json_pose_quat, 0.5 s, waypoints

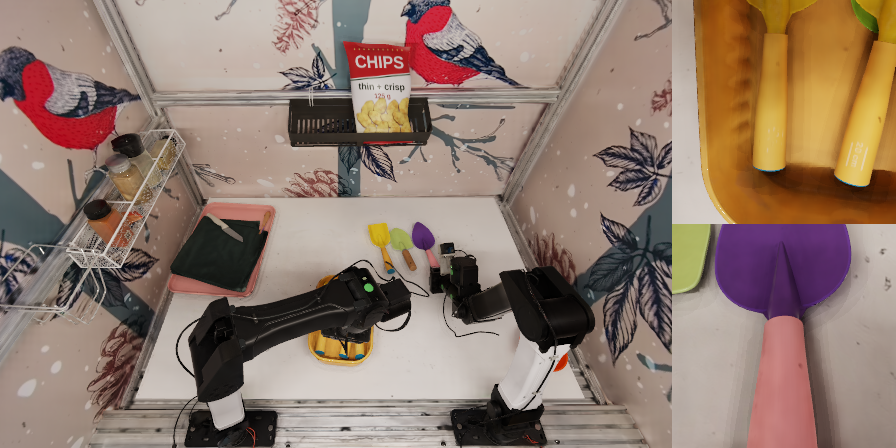R 419 -249 18, 83 9 -56, 11 -99 0, 21. L 175 60 153, 25 23 -94, -7 -96 -25, 32. Camera -130 61 874, 65 0 -76, 0 -100 -1
{"right": {"position": [0.419, -0.249, 0.018], "rotation": [0.026, -0.881, -0.049, -0.471], "gripper": 0.021}, "left": {"position": [0.175, 0.060, 0.153], "rotation": [0.123, -0.983, 0.053, -0.122], "gripper": 0.032}}

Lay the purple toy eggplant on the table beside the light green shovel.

{"right": {"position": [0.425, -0.243, 0.016], "rotation": [0.037, -0.874, -0.066, -0.480], "gripper": 0.000}, "left": {"gripper": 0.033}}
